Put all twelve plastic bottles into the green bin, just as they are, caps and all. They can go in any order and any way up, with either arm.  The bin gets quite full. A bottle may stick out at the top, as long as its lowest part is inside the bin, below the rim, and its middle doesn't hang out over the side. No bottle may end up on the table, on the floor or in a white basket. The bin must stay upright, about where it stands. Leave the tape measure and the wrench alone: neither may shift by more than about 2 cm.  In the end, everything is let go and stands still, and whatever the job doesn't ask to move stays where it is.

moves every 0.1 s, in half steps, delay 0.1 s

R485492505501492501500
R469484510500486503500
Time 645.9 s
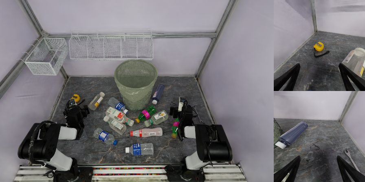C552 R569704379507540591600494494093 L394701375458532585590507542093

R447476517502474504500
R428462527505464507500
R401462530505452507500
R384468528502446507500
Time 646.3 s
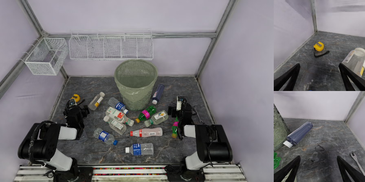C552 R563703381497541591600497505093 L394701375458532585590507542093

R372482515497440503500
R368494504493438502500
R373506481486436495500
R376508465481436488500
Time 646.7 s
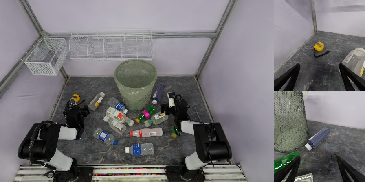C552 R545699384471541586595499532093 L394701375458532585590507542093

R385504446479438479495
R390498432479440473495
R400494420478442467492
R408498413477444463492
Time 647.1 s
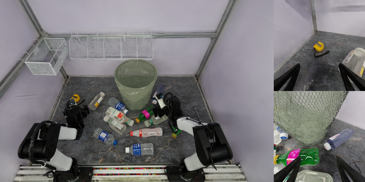C552 R527699377452553570580496559088 L394701375458532585590507542093

R419506407472448459492
R426512402470452455492
R436512400472456451492
R444512400471460448492
